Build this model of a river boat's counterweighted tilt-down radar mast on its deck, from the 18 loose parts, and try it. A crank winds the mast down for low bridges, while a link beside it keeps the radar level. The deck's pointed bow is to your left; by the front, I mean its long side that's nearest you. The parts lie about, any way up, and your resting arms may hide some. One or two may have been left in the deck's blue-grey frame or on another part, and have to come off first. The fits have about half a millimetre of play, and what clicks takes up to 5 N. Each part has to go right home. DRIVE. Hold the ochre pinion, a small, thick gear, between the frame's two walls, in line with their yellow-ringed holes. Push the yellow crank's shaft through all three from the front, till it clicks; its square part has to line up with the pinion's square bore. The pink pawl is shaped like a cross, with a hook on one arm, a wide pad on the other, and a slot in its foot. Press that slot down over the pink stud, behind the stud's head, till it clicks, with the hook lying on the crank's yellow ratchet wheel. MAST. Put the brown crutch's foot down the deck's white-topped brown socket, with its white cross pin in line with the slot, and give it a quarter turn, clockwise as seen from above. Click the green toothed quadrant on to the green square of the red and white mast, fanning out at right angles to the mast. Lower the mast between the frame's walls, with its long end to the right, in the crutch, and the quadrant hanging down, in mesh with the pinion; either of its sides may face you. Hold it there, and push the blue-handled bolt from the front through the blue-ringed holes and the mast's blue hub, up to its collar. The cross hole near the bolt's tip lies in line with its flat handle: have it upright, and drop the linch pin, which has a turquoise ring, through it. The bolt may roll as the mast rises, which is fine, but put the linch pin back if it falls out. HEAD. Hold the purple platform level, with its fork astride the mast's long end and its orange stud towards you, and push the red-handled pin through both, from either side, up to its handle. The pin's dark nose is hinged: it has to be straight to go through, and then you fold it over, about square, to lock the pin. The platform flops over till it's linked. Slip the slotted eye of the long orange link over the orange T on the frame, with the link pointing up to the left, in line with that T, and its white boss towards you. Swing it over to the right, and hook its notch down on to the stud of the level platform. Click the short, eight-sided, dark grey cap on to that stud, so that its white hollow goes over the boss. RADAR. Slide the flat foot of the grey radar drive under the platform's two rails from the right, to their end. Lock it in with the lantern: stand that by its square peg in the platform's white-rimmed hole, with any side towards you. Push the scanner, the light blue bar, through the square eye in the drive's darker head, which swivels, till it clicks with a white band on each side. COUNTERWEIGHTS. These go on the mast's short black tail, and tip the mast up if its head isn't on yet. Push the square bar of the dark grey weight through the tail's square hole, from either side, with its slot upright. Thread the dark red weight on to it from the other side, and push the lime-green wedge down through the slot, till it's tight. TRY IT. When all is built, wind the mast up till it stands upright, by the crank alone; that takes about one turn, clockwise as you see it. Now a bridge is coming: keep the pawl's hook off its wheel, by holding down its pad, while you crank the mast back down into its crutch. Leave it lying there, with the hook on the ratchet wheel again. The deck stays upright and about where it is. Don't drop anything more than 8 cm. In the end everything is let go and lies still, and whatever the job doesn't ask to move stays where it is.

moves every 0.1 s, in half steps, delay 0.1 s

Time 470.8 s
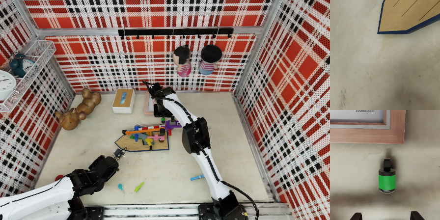C550 R498705405498597525600501502044 L431702338488563577569561461043

R495492504
R495494504
R495492504
R498494504
R500494503
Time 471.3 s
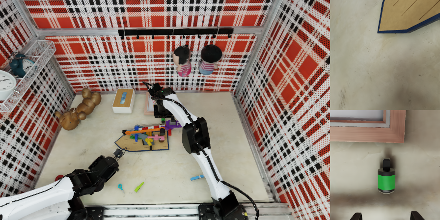C550 R498705406498597525600502502044 L431702338488563576569561461043

R498494501
R498494501
R500494500
R501494502
R501496502
R500496500
R500496500
R500496500
R501496502
R500496500
R500500500 L490502498495494494500
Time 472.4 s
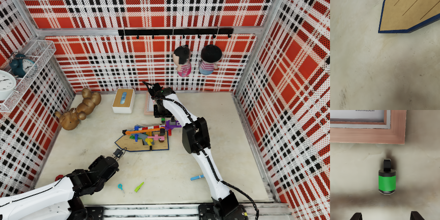C550 R498705406498597526600502502044 L430702338487563577569561461043

R500504500497500500500 L482504497490488491500
L476504494483484486500
L478502492478484479500
R502516496 L488490495477486475500
R504522492493500498500 L493482495474486472500
